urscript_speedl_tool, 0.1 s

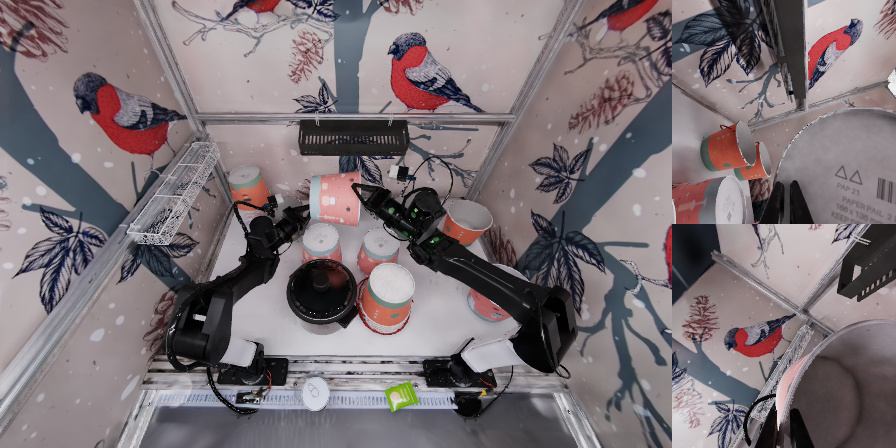R 53 431 500, -76 -18 63, 22 84 50, 7. L -79 554 551, 67 -12 73, 12 -96 -27, 3. Camera 849, 0 75 66, 100 0 0

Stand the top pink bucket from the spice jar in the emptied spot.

speedl(in_tool([0.002, -0.015, -0.006, 0.03, 0.00, 0.05]), a=5) # right
rq_move(246) # right
speedl(in_tool([0.000, 0.000, 0.000, 0.00, 0.00, 0.00]), a=5) # left
rq_move(179) # left
